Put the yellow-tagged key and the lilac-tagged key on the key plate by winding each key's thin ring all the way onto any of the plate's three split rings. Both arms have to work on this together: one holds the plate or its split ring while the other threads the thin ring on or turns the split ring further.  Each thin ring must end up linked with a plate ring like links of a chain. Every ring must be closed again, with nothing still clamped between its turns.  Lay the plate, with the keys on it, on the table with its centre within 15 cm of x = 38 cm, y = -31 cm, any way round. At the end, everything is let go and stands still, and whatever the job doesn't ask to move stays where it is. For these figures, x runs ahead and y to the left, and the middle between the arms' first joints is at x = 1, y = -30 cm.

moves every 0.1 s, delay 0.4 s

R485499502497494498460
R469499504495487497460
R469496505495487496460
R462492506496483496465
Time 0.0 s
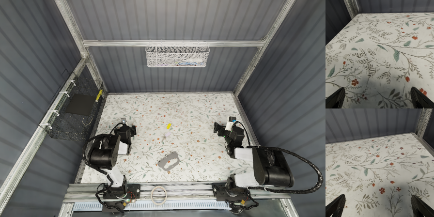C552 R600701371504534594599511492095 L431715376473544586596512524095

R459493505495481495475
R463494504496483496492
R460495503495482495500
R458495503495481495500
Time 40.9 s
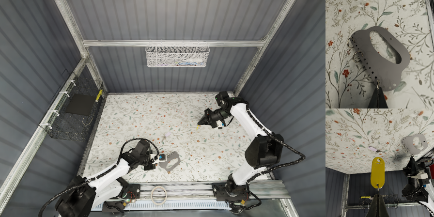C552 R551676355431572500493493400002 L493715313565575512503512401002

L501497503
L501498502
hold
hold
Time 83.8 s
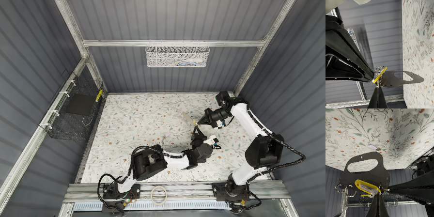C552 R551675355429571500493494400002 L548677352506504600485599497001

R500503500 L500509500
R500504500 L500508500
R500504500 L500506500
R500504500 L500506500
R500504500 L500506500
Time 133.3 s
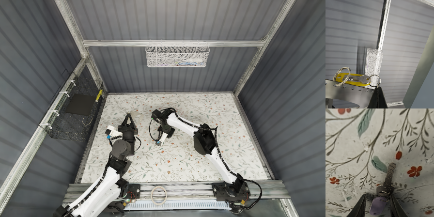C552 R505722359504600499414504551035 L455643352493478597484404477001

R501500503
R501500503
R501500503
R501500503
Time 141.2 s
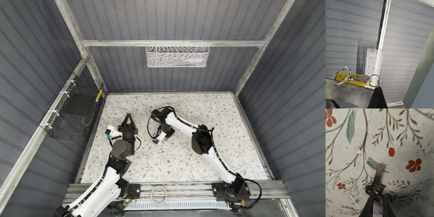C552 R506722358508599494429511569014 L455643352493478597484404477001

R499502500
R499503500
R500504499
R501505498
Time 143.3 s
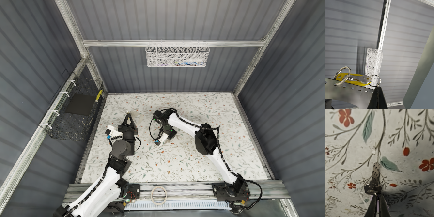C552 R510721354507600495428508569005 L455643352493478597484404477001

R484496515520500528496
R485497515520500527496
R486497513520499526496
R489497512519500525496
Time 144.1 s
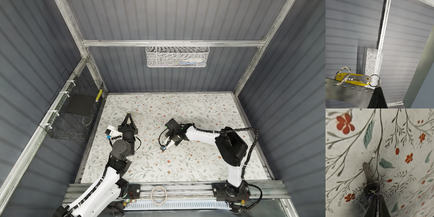C552 R509720353464588531437453562005 L455643352493478597484404477001

R501498507508501509496
R502498506504501504496
R503499505502501502496
R503499504502501502496
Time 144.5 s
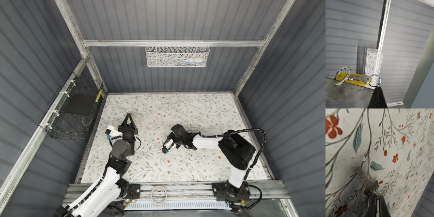C552 R507720354448574543447433552005 L455643352493478597484404477001

R503499505502501502496
R503499505
R502499504
R501499502
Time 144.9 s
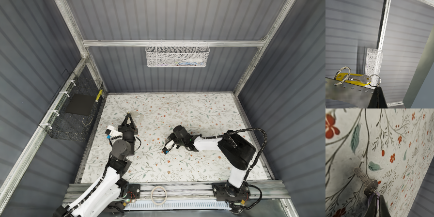C552 R507720354445571545450429550005 L455643352493478597484404477001

hold
hold
R500499501500501500514
R500500501500501500506
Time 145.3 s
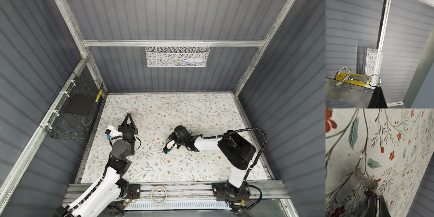C552 R508720355445570546451428550004 L455643352493478597484404477001

hold
hold
R500498501
R500498501
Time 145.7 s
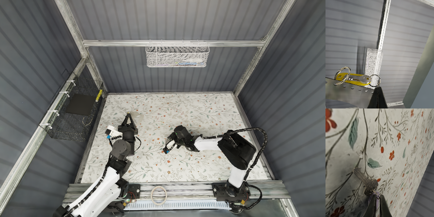C552 R508720355445569546451428550010 L455643352493478597484404477001

R500498501
R500496500
R500495500
R502492498500500501505
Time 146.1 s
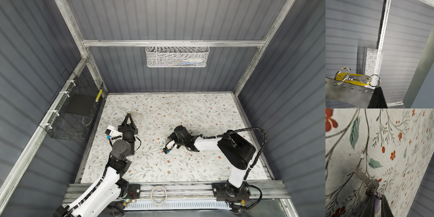C552 R508720355445570546451428550010 L455643352493478597484404477001

R503489497500500501505
R502489498494497498500
R501489499489494495500
R499488500484491493500
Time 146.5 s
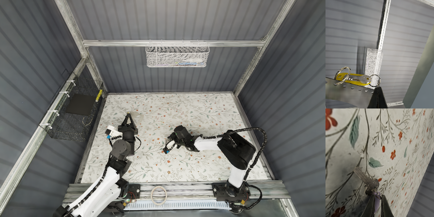C552 R508720355445570546451429550011 L455643352493478597484404477001

R497490498481489492500
R499499491478487490500
R502509485475486488500
R505512482474486487500
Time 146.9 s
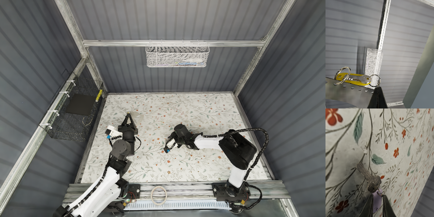C552 R509719356447574541448433554014 L455643352493478597484404477001

R505508482474486488500
R505504482474486488500
R506503481474486489500
R507503480473486489500
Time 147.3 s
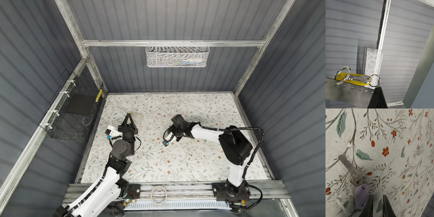C552 R507716359450583524440447559014 L455643352493478597484404477001

R509502478472486488500
R509501478472486488500
R510499477471487488500
R512499474477490491500
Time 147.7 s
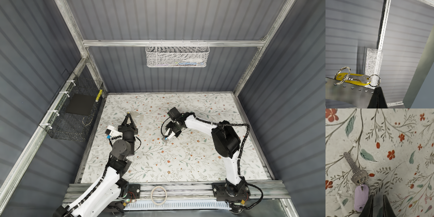C552 R506718360459591499428468561014 L455643352493478597484404477001

R514500473482493494500
R514498473486495496500
R508496480490497498500
R505496485492498499500
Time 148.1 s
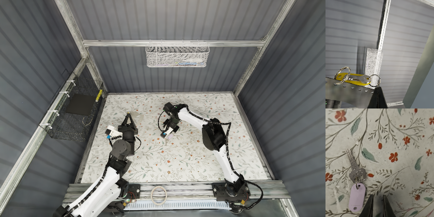C552 R505719362467593482420483558014 L455643352493478597484404477001

R503497488493498500500
R503496489494498500500
R502497490494499501500
R501497492495499501500
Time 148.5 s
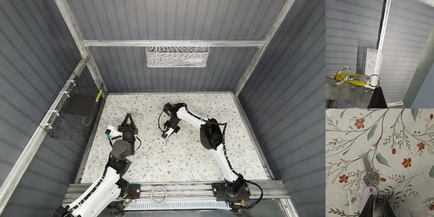C552 R507720358472592473418492556014 L455643352493478597484404477001

R501498495497499501500
R500499497
hold
hold
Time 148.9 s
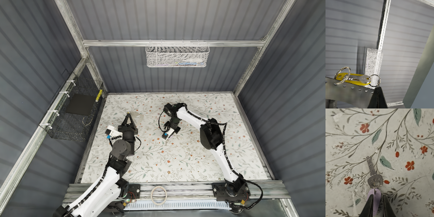C552 R508719356473591469417494556014 L455643352493478597484404477001

hold
hold
R501502500505500495500
R502504500509499491500
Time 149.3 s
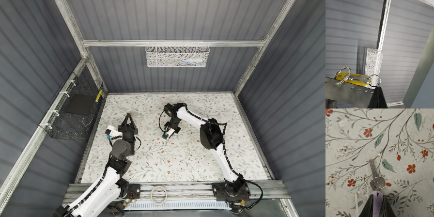C552 R508719355472590467417494555014 L455643352493478597484404477001

R502505501509499492500
R501504501507500494500
R500500502506500497500
R500498503505501498500
R500497502505501498500
R499496503505501499500
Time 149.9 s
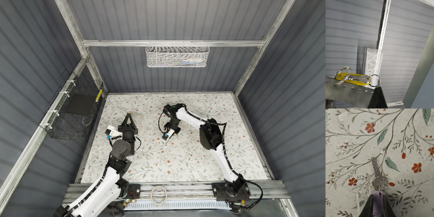C552 R509721355477592469416497554014 L455643352493478597484404477001

R499495502505501499500
R499494502505501499500
R499493502504500499500
R499493502504500500500
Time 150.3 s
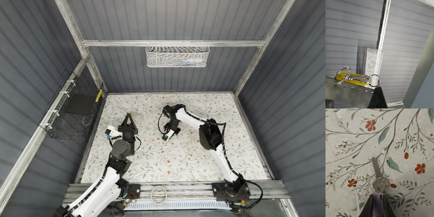C552 R509722355478593470416498554014 L455643352493478597484404477001

R499494502
R499494502
R498495501
R498498500
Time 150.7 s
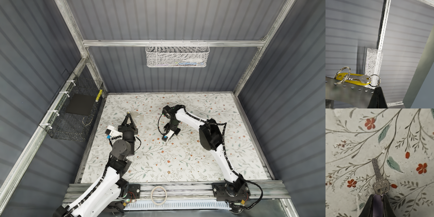C552 R509722355480594472416498554014 L455643352493478597484404477001

hold
hold
R498500500499500500495
R498501500499500500495
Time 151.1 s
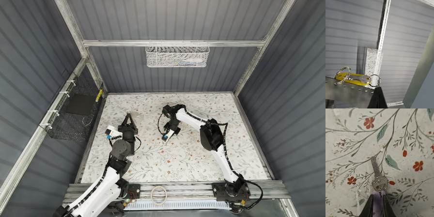C552 R509721356479595475416496554014 L455643352493478597484404477001

R498501499
R500503498
R501504497
R501504497
R501504497
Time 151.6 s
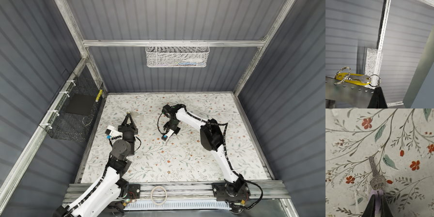C552 R509720356479595476416495554009 L455643352493478597484404477001

R501504498
R500504498
R500504498
R500505498
R500506498
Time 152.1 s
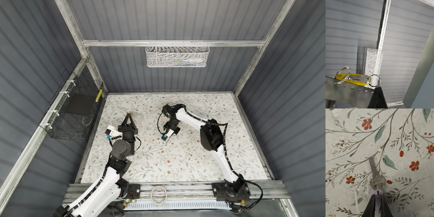C552 R509720356479595475416495554009 L455643352493478597484404477001

R500505499
R500504499
hold
hold
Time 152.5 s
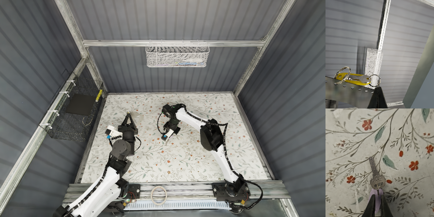C552 R509719356479595475416496554009 L455643352493478597484404477001

hold
hold
R500499500500500500491
R500499500500500500491
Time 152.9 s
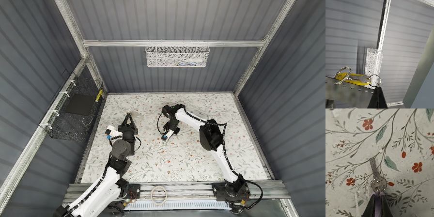C552 R509721356480594474416497555009 L455643352493478597484404477001

hold
hold
hold
hold
hold
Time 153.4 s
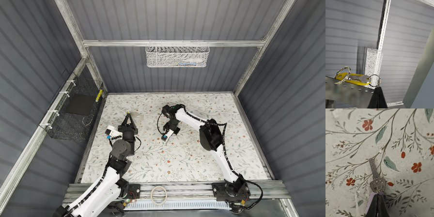C552 R509721356479594474416497555003 L455643352493478597484404477001

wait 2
R500485501499507502498 L500501500499496517499
R499470501497514504498 L500501500497493534499
R499467501497514504498 L500501500497492536499
R499453502498517506498 L501502500496491543499
R499442503498520508498 L501502500495489549499
R500444504499518508498 L501502500496490544499
R505442505497521508498 L501502500495489549499
R508444504495522508498 L500503500494488555499
